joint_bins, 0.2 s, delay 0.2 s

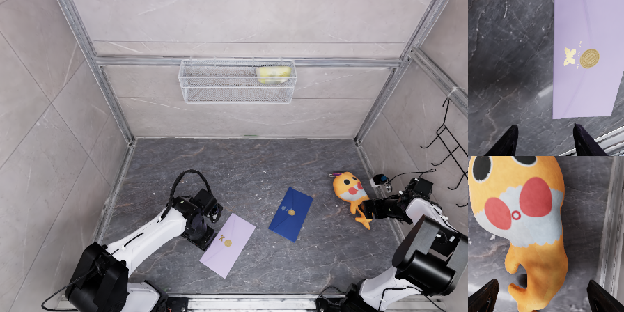R joints -36 94 57 -30 -23 -43, 333 -467 77, 53 11 -84, 20 -98 0, 89. L joints -32 79 51 -57 2 0, 197 170 77, 5 -9 -99, -54 -84 5, 55. Camera -112 65 905, 64 0 -77, 0 -100 1

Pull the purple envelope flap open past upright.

138 118 138 104 124 121 236 128 127 128 129 128 128 155
